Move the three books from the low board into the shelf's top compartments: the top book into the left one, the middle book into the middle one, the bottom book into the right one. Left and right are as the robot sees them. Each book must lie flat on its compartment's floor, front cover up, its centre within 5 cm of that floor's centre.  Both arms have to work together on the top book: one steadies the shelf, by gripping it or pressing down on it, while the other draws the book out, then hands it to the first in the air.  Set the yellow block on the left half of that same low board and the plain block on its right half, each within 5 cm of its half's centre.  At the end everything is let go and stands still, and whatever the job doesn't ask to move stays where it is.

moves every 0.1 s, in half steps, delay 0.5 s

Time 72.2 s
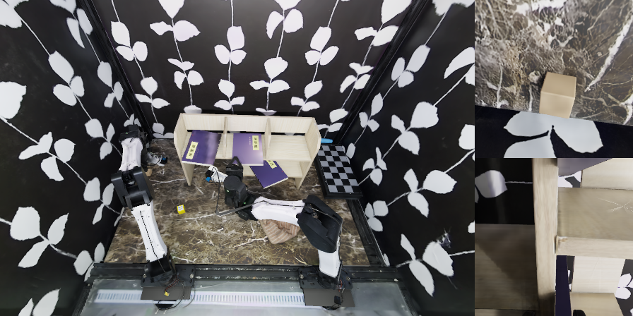C551 R502661376506503600498400503036 L384700396474596515500515401076

R504476418505496504500
R517472416508490508500
R532490422506486510500
R536494444506488510500
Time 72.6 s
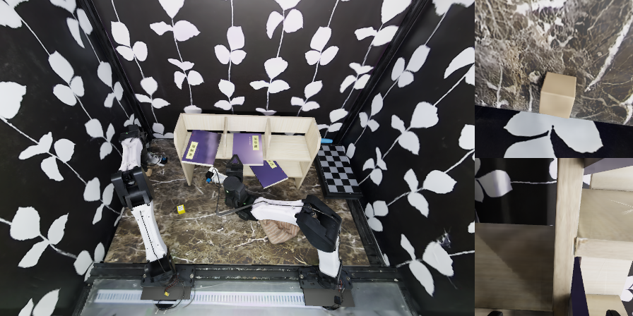C551 R502664375506505600496400505068 L384700396474596515500515401076

R546496463503486513505
R554500478502482517505
R565512481498478516500
R564518485498472516500
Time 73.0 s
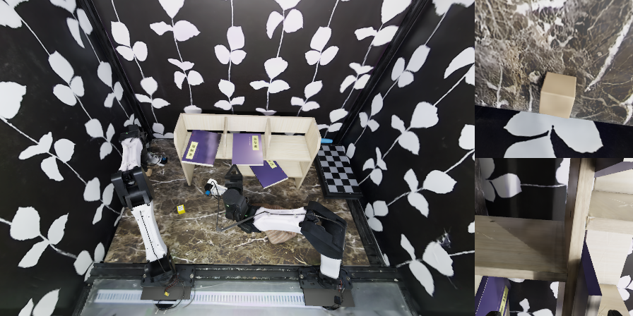C551 R503667362501506600493400506070 L384700396474596515500515401076

R565520491498470516500
R561524490496466515500
R534506491500472516500
R531504494502470515500
